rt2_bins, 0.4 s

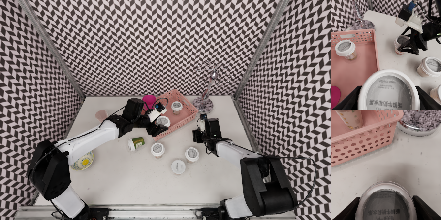R 390 -247 66, 69 11 -72, 16 -99 0, 72. L 373 -36 188, 33 -78 -54, -91 -40 2, 70. Camera -44 -55 793, 64 1 -77, 0 -100 -1

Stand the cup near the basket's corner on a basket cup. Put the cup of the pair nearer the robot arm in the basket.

0 128 128 128 128 128 128 66 160 110 123 128 127 127 72
